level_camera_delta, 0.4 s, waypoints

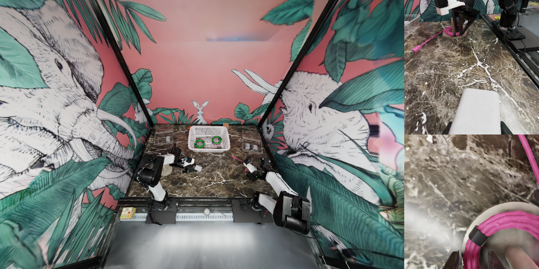R 372 872 316, -19 93 32, 87 0 50, 26. L -31 799 336, 95 27 -16, -17 0 -99, 38. Camera 900, 1 77 63, 100 -2 0

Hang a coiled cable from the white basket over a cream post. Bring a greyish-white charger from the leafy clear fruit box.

R499477498499500500500 L500500500500500500480
